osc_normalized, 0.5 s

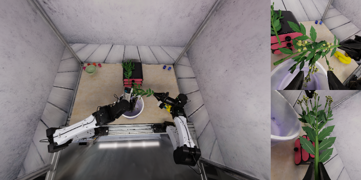R 247 -190 253, 50 86 -7, 50 -22 84, 7. L 209 -16 305, 66 -58 -47, -50 -81 30, 40. Camera 3 18 900, 40 -8 -91, -5 -100 6

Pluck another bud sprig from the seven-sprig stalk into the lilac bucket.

[0.000, 0.000, 0.000, 0.000, 0.000, 0.000, 1.00, 0.061, -0.050, -0.033, 0.000, 0.003, 0.003, 0.05]
